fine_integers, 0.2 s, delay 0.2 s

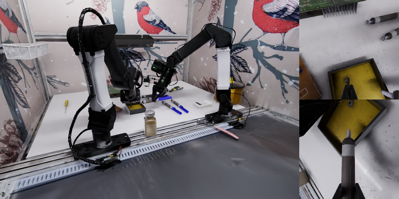R 227 -14 70, -8 54 -84, 59 -65 -48, 18. L 288 104 59, 72 -25 -65, -31 -95 2, 3. Camera -511 336 390, 85 -37 -37, -40 -92 0
22683,-1355,6997,-24270,-8333,-1470,1789,28841,10396,5861,26942,-4247,12368,277

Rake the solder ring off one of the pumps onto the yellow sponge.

21678,-3456,8139,-25860,-6982,-3901,0,26304,9983,7490,25960,-4812,11875,0
